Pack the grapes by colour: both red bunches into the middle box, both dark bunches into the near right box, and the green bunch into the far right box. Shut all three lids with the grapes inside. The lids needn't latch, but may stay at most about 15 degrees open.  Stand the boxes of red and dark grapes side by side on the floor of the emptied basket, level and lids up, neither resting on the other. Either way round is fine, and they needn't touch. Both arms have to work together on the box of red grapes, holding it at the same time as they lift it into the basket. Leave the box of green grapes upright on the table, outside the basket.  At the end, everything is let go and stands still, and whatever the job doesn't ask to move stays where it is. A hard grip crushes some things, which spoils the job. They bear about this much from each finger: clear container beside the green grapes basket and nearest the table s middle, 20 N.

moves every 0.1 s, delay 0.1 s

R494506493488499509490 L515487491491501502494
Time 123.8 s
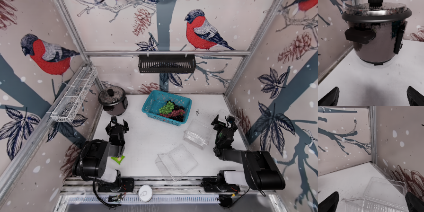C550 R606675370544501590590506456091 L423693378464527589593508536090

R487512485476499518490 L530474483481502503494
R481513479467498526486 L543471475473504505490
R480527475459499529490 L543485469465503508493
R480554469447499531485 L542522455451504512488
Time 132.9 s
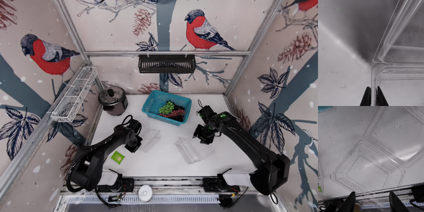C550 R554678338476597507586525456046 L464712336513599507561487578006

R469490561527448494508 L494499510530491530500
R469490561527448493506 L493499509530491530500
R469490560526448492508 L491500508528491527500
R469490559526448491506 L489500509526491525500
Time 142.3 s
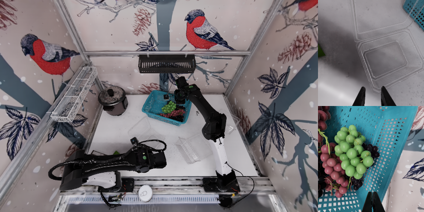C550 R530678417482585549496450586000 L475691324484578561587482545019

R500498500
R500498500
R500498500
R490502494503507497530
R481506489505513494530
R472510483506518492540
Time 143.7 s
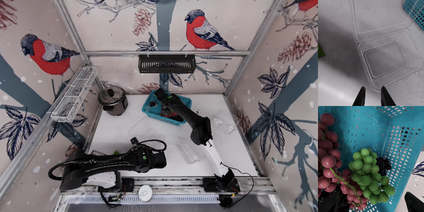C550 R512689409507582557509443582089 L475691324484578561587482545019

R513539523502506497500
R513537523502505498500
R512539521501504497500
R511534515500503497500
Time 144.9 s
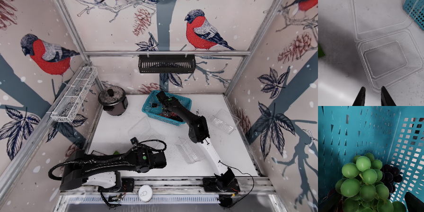C550 R515702418509581558511441580089 L475691324484578561587482545019

R512529511499503497500
R512527509499503497500
R512525508499503497500
R512524507498503497494
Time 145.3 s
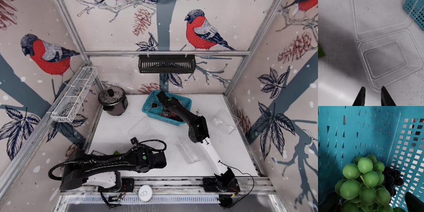C550 R515704419508581558511441580089 L475691324484578561587482545019

R512524506498503496494
R512524506499503496488
R513522505498503496488
R513520504498503496488
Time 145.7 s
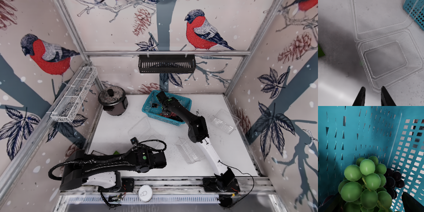C550 R515706420508581558511441580075 L475691324484578561587482545019

R512516503499503497488
R510511502499503497488
R509508501499502497488
R506505500500502498488
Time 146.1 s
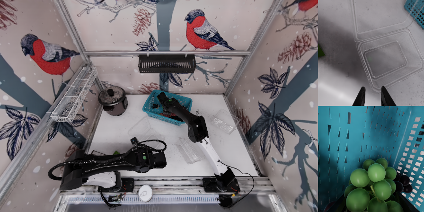C550 R516708421510581558511441580060 L475691324484578561587482545019

R504504498499501499488
R502503497498500499488
R502502496498500499488
R502502496498500499488
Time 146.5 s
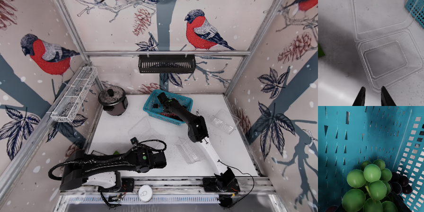C550 R517709422512580559512440579046 L475691324484578561587482545019

R501501496498500499488
R500501496498500499488
R500501497499500500488
R498500498499500500488
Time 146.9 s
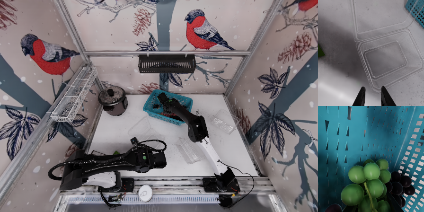C550 R518710421513581557512441580033 L475691324484578561587482545019

R497498498500499501488
R496497499500499501488
R496497499501499501488
R496497499501499501494
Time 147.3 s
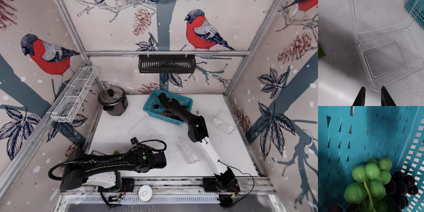C550 R519710421513581557511442581028 L475691324484578561587482545019

R496497500501499501494
R497496499500499501494
R497496498500499501504
R497496498
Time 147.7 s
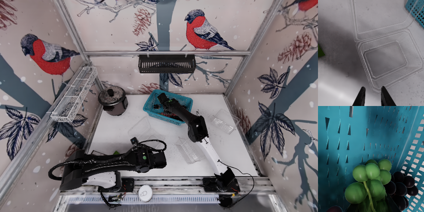C550 R518711421513581557512442580028 L475691324484578561587482545019

R497496498
R498496499
R499496499
R499496499
R498496499
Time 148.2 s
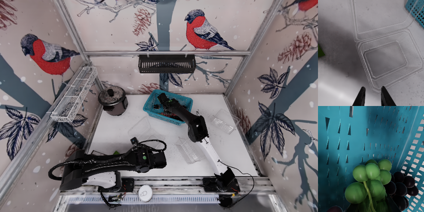C550 R518711421513581557512441580028 L475691324484578561587482545019

R499496500
R499497500
R500496500
R499496500
R500496500
R499497501
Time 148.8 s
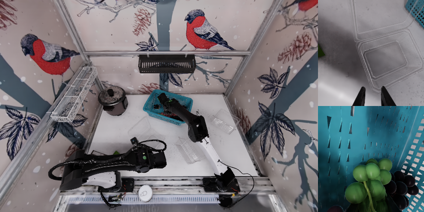C550 R519711421513581557512442581028 L475691324484578561587482545019

R499497501
R499497502
R499497502
R498492499
R497486497
R498478496
R498470496503500501500
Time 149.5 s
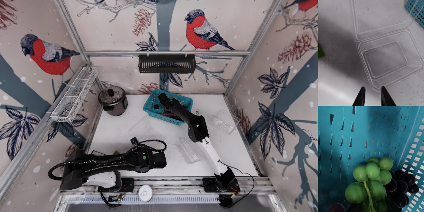C550 R519710420513582556511443581028 L475691324484578561587482545019

R498462497504500502500
R497456499506501503500
R496461501507501503500
R494468504507501503500
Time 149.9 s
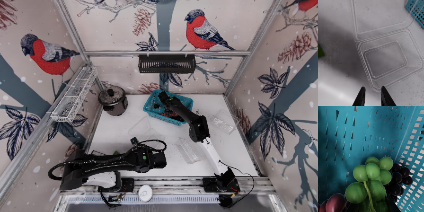C550 R520705418514583554510445583028 L475691324484578561587482545019

R493475506507501503500
R492480507507501503500
R492483508507501504500
R492484509508501504500
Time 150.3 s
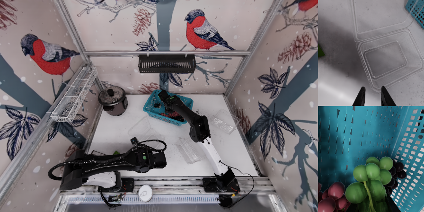C550 R520702417514583553510445583028 L475691324484578561587482545019

R492484509508501504500
R494485509507501503500
R498489506505501502500
R500495504
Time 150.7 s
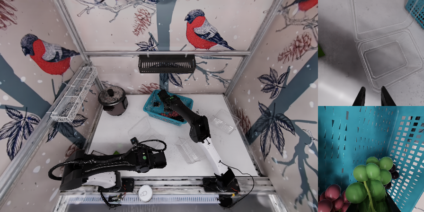C550 R518699418512581557512442580028 L475691324484578561587482545019

R501498502
hold
R502503499
R502504499
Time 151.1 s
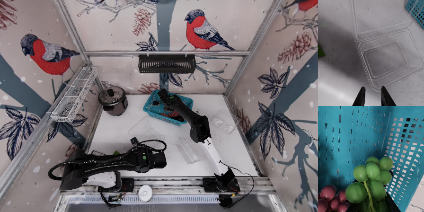C550 R518697419511580560513439578028 L475691324484578561587482545019

R502503499
R502503499
R501502500
hold
